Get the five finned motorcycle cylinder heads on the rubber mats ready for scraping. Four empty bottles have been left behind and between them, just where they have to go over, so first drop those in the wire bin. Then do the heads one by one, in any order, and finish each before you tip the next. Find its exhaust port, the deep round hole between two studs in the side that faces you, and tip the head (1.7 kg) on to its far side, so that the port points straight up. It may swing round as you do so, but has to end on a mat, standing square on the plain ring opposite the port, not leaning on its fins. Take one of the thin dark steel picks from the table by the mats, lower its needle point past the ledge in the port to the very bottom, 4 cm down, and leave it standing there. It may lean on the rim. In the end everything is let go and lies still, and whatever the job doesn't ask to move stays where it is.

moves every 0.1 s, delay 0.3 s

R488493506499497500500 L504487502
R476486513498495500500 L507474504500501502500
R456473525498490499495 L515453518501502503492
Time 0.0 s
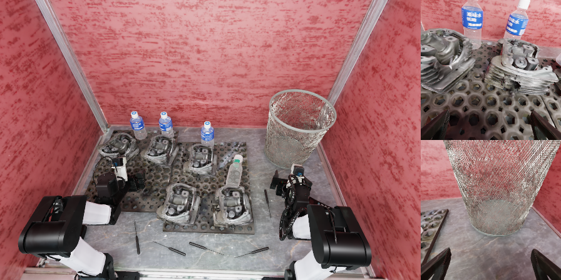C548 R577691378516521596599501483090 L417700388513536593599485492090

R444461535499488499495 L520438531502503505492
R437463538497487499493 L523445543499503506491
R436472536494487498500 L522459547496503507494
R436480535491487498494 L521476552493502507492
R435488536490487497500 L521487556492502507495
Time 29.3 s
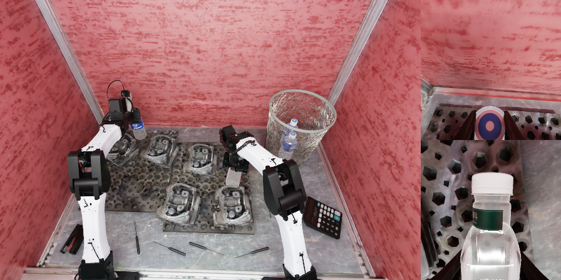C548 R525703394506598521597500475053 L406677457497549587600499504029

R520399515534494495490 L553427458501520500490
R522389516539495496490 L559415453506522501490
R523385516542496496490 L561406450510524500490
R524385511542497495490 L563410447511525500490
R525386506542499494490 L564419446510526499490
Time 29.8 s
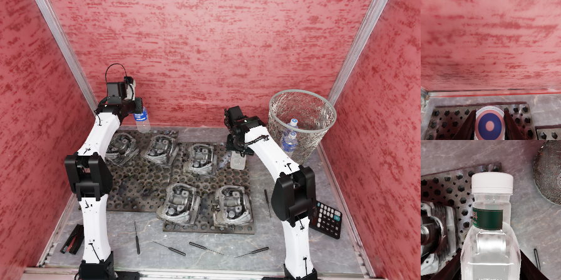C548 R530673400507588546599501483053 L421658450512554583599497488029

R527388499541501494490 L565432446509526499490
R529387493540503495490 L567440445509527499490
R538398498536504497490 L567445443509527499490
R546410504531504498490 L567449441509527499490
R558434520523503499490 L566456440508527498490
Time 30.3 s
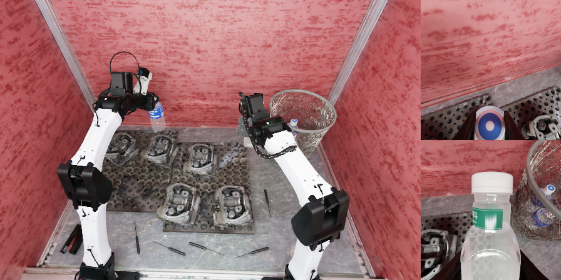C548 R539642401512562578599498487053 L447641433538552577591496458029

R562453531516501500490 L565463441508527498490
R559465538512497502490 L564473441508527498490
R552471543511494502490 L563479442508527497490
R540488540511492502490 L555484448509524497490
R533501536511492502490 L548481455511522495490
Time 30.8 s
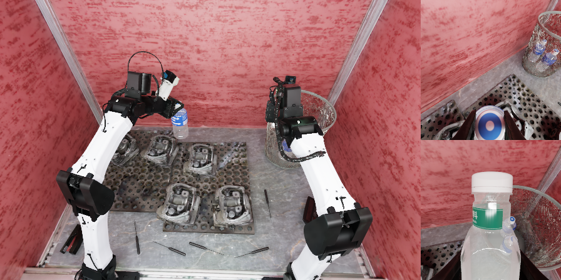C548 R564628407522546586597497477053 L474636416560551561573495432029

R522509530511492501490 L534477466512517494490
R517514528511492501490 L525472474513513493490
R510507523511493501490 L512464483514508493490
R507497520512494500490 L504459488514505493490
R499480515513495500490 L499456491514504493490
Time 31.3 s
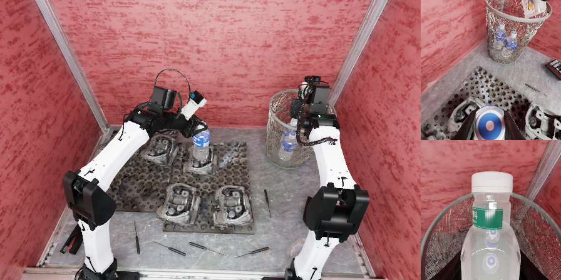C548 R587639419521548585597498477053 L495646398574555539552491415029

R494469510514496500490 L498456491513503493490
R492466507513496500538 L497458491512503494490
R492469505511497500538 L497461492511502494490
R492471504510497500525 L497464493510502495490
R493473503509498500500 L497474495508501496490
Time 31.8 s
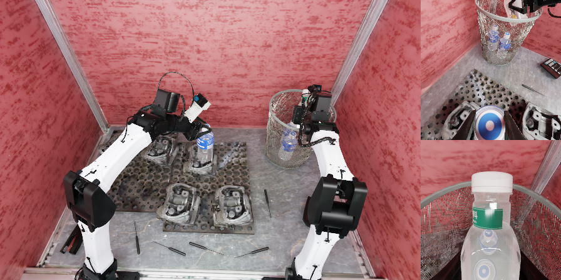C548 R592648424518547587598499480059 L498645397576553538549492413029

R493476502507498500500 L499487498504500498490
R495479500506499500500
R497482499504499500500 L500507503
R497483498504499500500 L499508503
R497485498503500500500 L500507502
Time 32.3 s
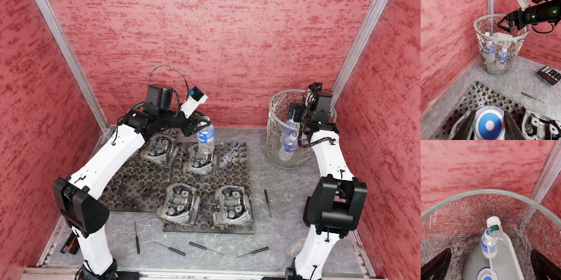C548 R591645425517542589598500482089 L498634394580544541546499411029

R498487498 L501506502
R499491498 L500505502
R499496498 L499505503
L500505502
R500504500 L500505502
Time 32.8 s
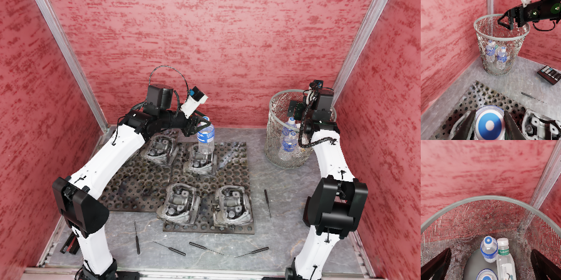C548 R591641426516539591598500482089 L498634394580544541546499411029

R500505500 L500505502
R500505500 L500505502
R500505500 L500504501
R500505500
R501505500
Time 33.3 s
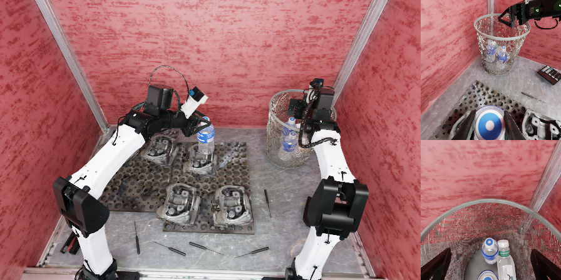C548 R590640425516538591598500483089 L498635395580544541546498411029

R501505500
R501504500
R490496494500495501500
R480488489502489502500
R460478478504479503500
R442471468507471504500
R429476461508464504500
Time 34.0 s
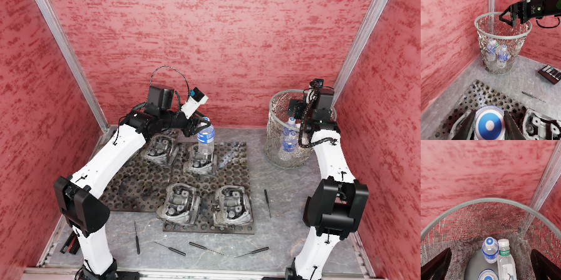C548 R589640425515538591599501484089 L498636395579545541547498412029

R423485460509460504500
R422499462510459504500
R422509463511458504500
R422515463512458504500
R424514461513458504500
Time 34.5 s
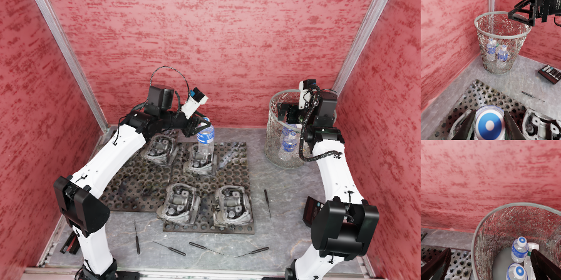C548 R566631410476529593597509522089 L498636395579545541547498412029

R427515460515460505500
R430517459516461505500
R435525459516463505500
R439530461516465505500
R449534467514470505500
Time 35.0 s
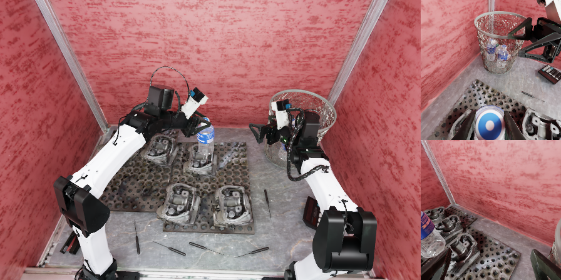C548 R537643396433519572574513565089 L498636395579545541547498412029

R457539474511474504500
R469535480508480503500
R477527484507484503500
R487516489506490502500
R494510493504494501500
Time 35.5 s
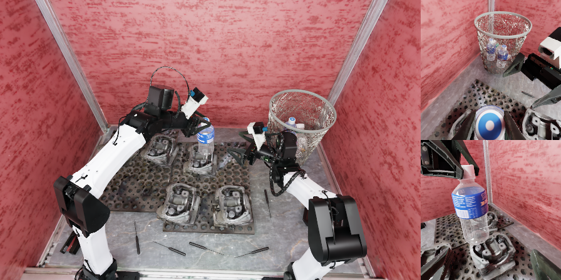C548 R519655385412508547548507588089 L498636395579545541547498412029

R498509495502497501500
R499511497
R499514498498498500500
R499515498497498499500
R500515499496499499500
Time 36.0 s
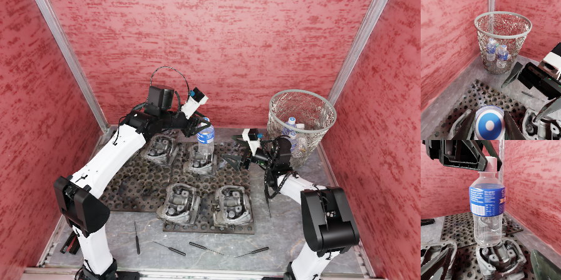C548 R514656383408502539539501592089 L498636395579545541547498412029

R500510499497499499500
R500506500
R500502501
hold
hold
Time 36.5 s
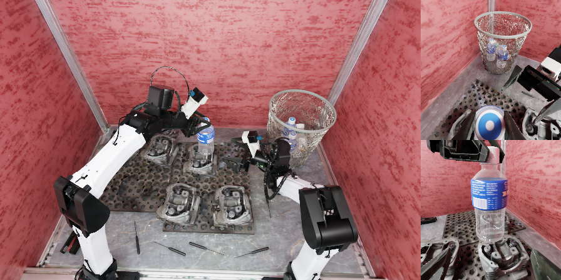C548 R514660382407503537537503593089 L498636395579545541547498412029

hold
hold
hold
hold
hold
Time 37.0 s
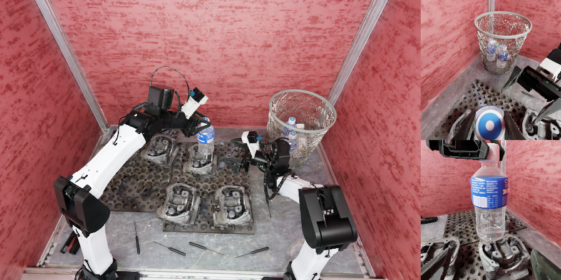C548 R514660382407503537537504593089 L498636395579545541547498412029

hold
R500498501
R488499504
R476499508
R461500513
R454500517
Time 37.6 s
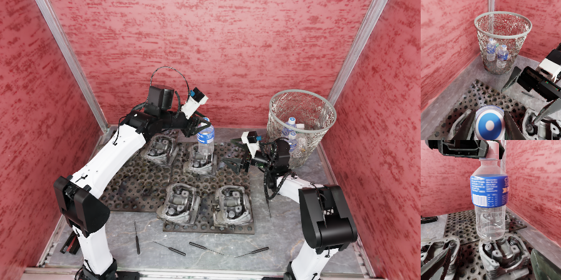C548 R514660382407504537537504593089 L498636395579545541547498412029

R460499518500503501500
R468499518500504501500
R478498516500505501500
R484497514500505500500
R491497509499504500500
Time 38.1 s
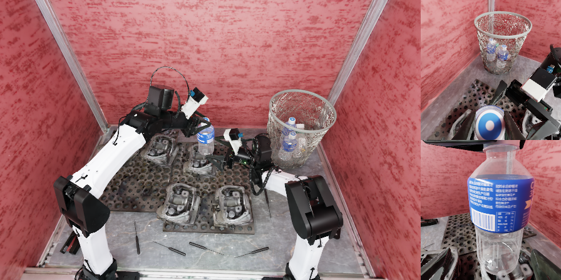C548 R498661386406504533533503594089 L498636395579545541547498412029

R496498506500503500500
R499499505
R499499504
R499499503500502501460
R499498503500502501460
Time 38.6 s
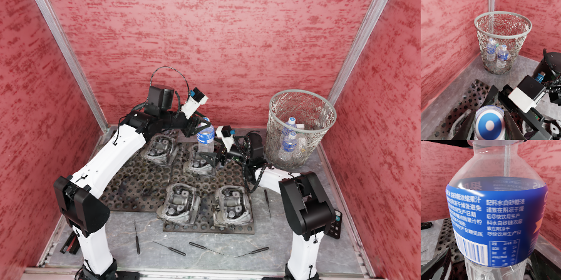C548 R493661389407504535535503593089 L498636395579545541547498412029

R499498502500501501472
R498497500500500501484
R498497500500500501485
R498497500500500501485
R498497500
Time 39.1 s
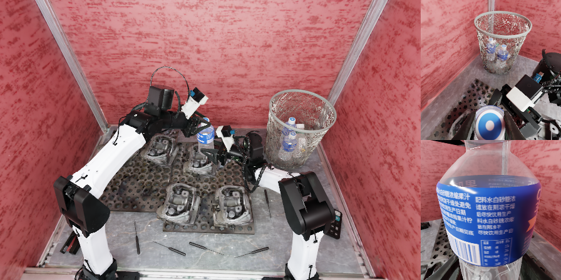C548 R494662390407504537537503593058 L498636395579545541547497412029

R499497500
R499497500
R500498500
R500498500
R500498500
R500498500
R500498500
R500498500
R500498500
R500498500
R500498500
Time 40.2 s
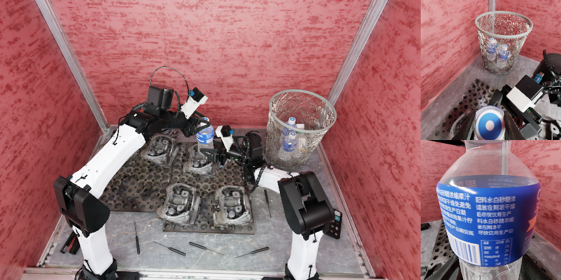C548 R493662390407504537537504593058 L497636395579545541547497412029

hold
L500499500500501500538
L500499500500501500538
L500499500500501500524
R502503499
R502505499
R502505499
R502505499
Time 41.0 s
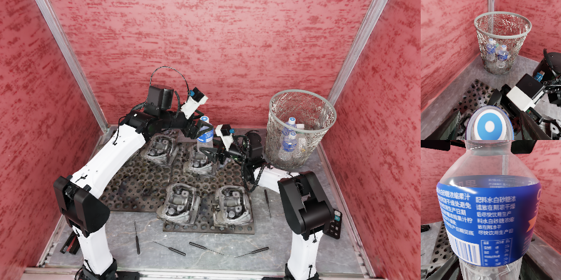C548 R492660390407502537537503593058 L498636395580545541546498411065

R502505500
R515504495 L489497494
R528504491 L478491488
R540494492499510498490 L456484477500497502500
R548475496501518498490 L438475466501495503500
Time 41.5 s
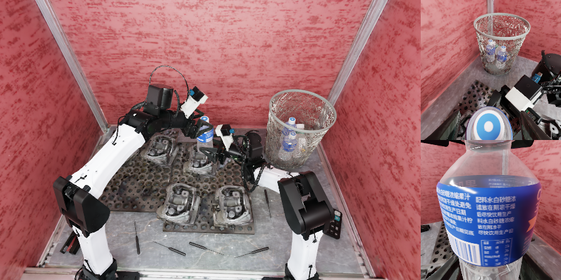C548 R493660390407503537537504593058 L498635394580545540546498411065

R545459502502527498490 L426478460501492505494
R544456509501533497490 L424485460501490508494
R544466516497538497490 L423507467498488510492
R547477521493541496490 L424524474496487512495
R549482523490543496490 L423538483495486513492
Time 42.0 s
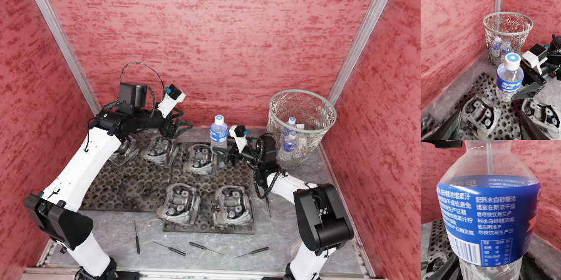C548 R507655388415505553553505585058 L478627387575546547552501415061

R550478522491543495490 L424541488496486513494
R549468520493543496490 L426543494497486513492
R551463517495543496490 L428543497498486512495
R553464515495544497490 L430544500499487512493
R554466514494544497490 L431544503500487513495
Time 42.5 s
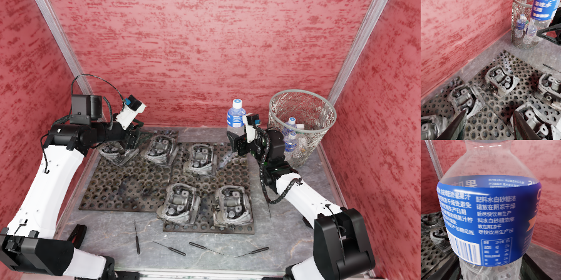C548 R522645395450513586587505550058 L445634381558556559568507427049

R558471515494540498490 L432543508502488513493
R561478518494536498490 L433543511504488513495
R567495524494526498490 L435545515504488513493
R574505529494518498490 L436548519503488513500
R577508532495510499490 L438552525503489513494
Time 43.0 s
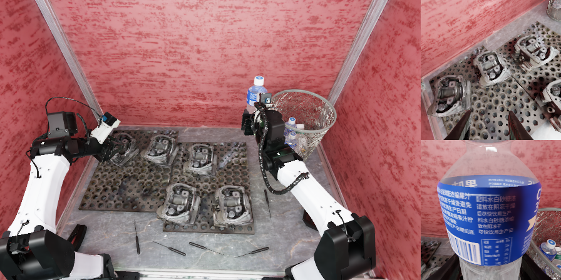C548 R540626403500516599600502499058 L413654383536565567580515442037

R571502534497503500490 L438556527502488513500
R560504534 L440558529503488512495
R552509534501495500490 L441556531503488512500
R541519530501493499490 L447550531504489511500
R533522528503493499490 L453545529504490511500
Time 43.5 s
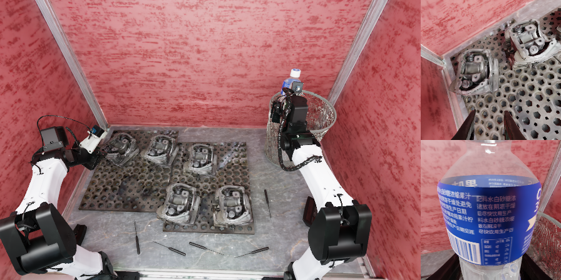C548 R574630415522523595597500477058 L390676391518569570585524454028

R523514522505493499490 L463534523504492509500
R516507518506494499490 L470526518504493508500
R507500511506495499490 L479515510503494506500
R501498507504496499490 L486508504502496504500
R498497505503496499533 L491505500501497502500
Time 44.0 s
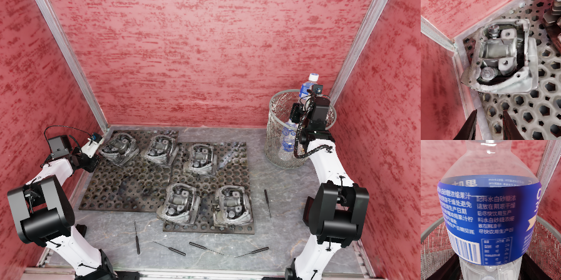C548 R591641424520526594598501479058 L375693401505569572587533462026

R498498504503497499533 L493506498500497501500
R499498503502498499523 L494507497499497501500
R500500503 L494507496499497501500
R501502503 L496508496
R501503502 L497507496
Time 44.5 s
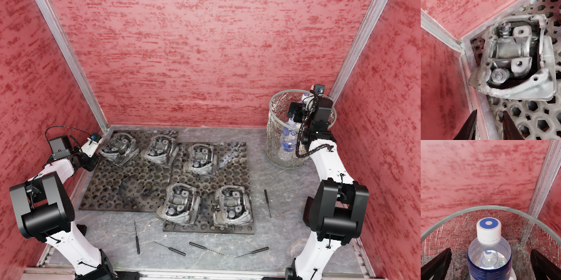C548 R591640425518523596598501482089 L373693403502567574586537465026

R501503501 L499505498
L500502500
hold
hold
hold
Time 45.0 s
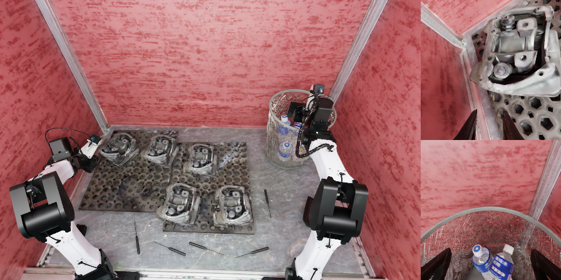C548 R591640426517522596598501483089 L372695402500568574586537466026

hold
hold
hold
hold
hold
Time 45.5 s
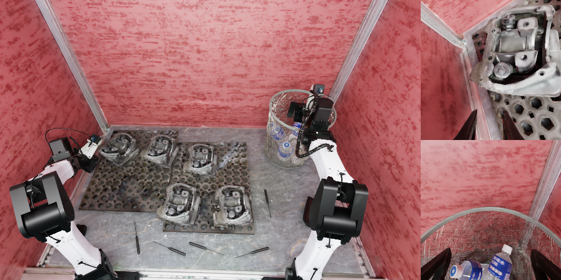C548 R591640426517522596598501483089 L372695402500567574586537466026

hold
hold
hold
hold
hold
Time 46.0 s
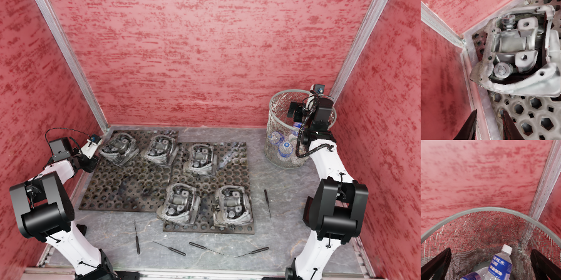C548 R591640426517522596598501483089 L372695402500568574587537466026

hold
R499493487497500500500 L499507503
R497487474493500501500 L497514506
R494481448486500502500 L495522509
R491470426482501503500 L494525512
R489474412480501503500 L494519512
R488488407477501504500 L494512511503501501500
R489511409473501504500 L496502510503501502500
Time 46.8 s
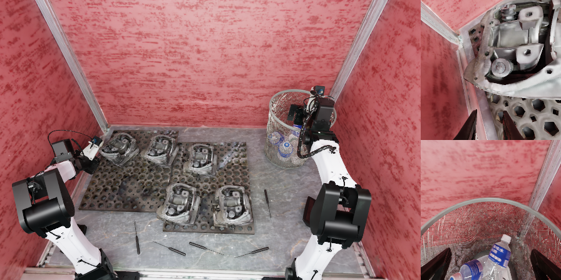C548 R590640419517532593598501482089 L371701404500569572587535466026

R489530410470501505500 L498495510504501502500
R489543411469501505500 L500492511503501502500
R489548410469501505500 L500491512503501501500
R490550412471501504500 L500491513
R490550414473500504500 L501490514503500501500
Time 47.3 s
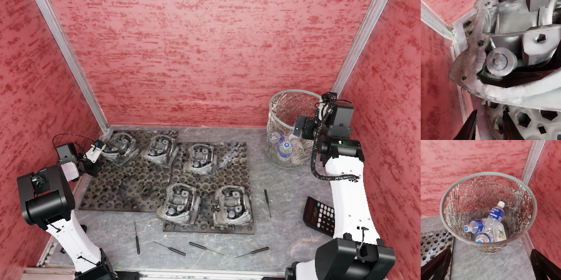C548 R585634387515553584598501481089 L370708406501569572587535466026

R490554419475500504500 L502489514503500502500
R490557423477500504500 L502490512502500502500
R490554434480500503500 L499490511502500502500
R491550443483500503500 L498489509503500502500
R493537457488500502500 L498490508
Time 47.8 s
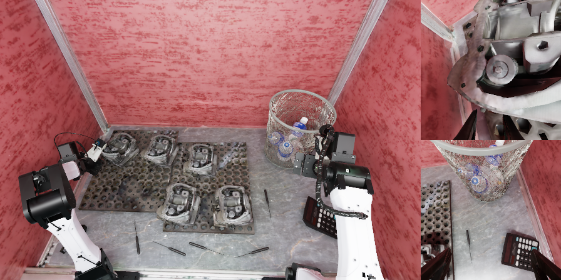C548 R581653357513577562598501479089 L371708407501569572587535466026

R495529466491500502500 L498491507
R497515479494500501500 L498491507
R498506487496500500500 L498491507
R498501492 L499493505
R499501492 L500497503
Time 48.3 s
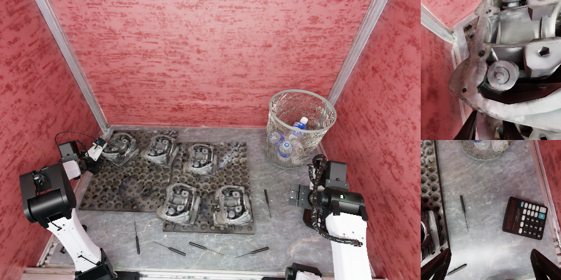C548 R578670339510587548598501478089 L371707408501569573587535466026

R499501492
R498501492
R498500493
R499499495
R499499497
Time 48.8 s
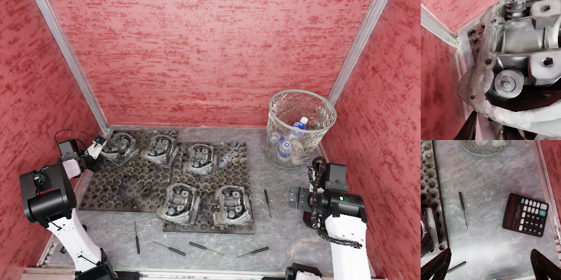C548 R578671338510588546598501478089 L370705410500567574587537466026

hold
hold
R500498501
R500498501
R500498501
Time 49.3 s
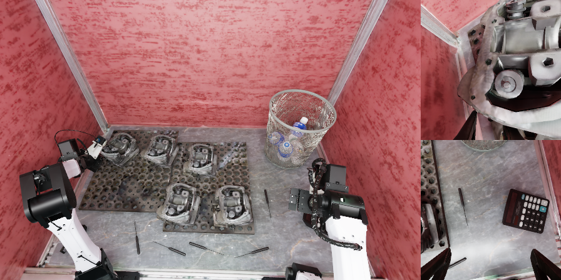C548 R577671336509589545598501478089 L370705410500567574587537466026

R500498501
R500498501
R500499501
R500499501
R501499501 L502500501
R501499501 L504501502
L503501502
L502500501
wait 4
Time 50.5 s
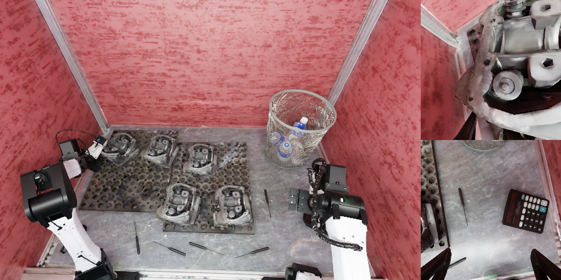C548 R577671336509589545598500479089 L371706410499568574587537467026

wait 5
L501499501500501500473
L501498501500501500473
L499497501501500500486
L500497501501501500490
L501496501501501500489
L501496501501501499489
L495467513511501504490
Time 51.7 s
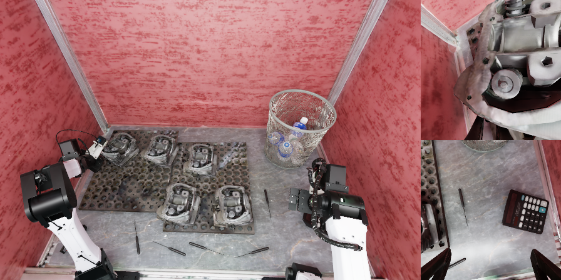C548 R577671337509589545598500479089 L371706410499568573587537467011

L489438525521502509490
L488419530526503511490
L487400534531504514490
L488398535531505514490
L489396535531506513490
L491392534531506512490
L492388533531506511490
L495384530532505511490
L497380527532504510490
L500379522533501509490
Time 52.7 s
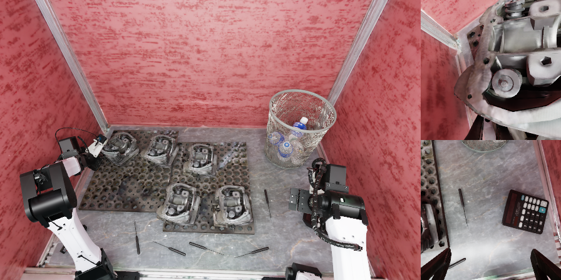C548 R577671337509589545598500479089 L371704411500569573585538464011

L503377518533499509490
L504378513532496508490
L502384508531493507490
L500392505529490506490
L498397504528489505490
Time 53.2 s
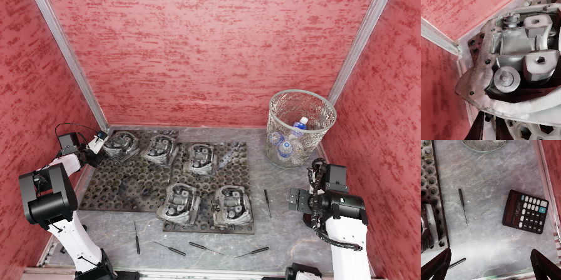C548 R577671337509589545598500479089 L374698412502568573585538463011

L495401507526489505490
L493403511524490505490
L494401523523495503490
L495396535523500501490
L498407547520502495490
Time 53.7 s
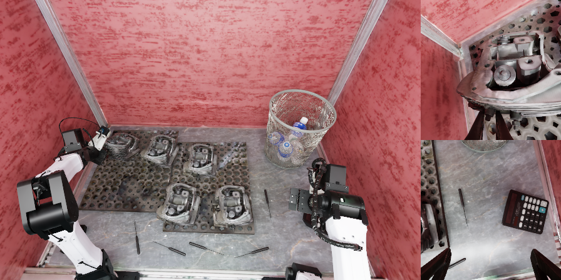C548 R577671337509589545598500479089 L381691408498568573589535470011

L501424557518503490490
L503446558515502487490
L506467555511502485490
L509482551508501485490
L511495549505501484490
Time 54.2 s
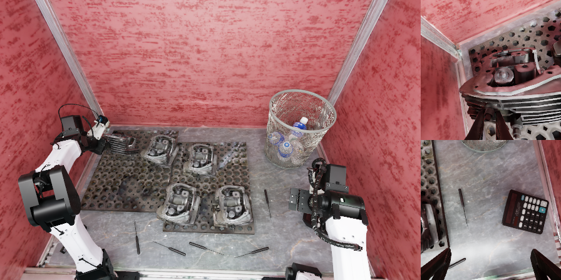C548 R577671337509589545598500479089 L381684415503573568593524470011

L511508545502501485490
L511521541498500484490
L510527534497500486490
L508531527496499487490
L506534518494499489490
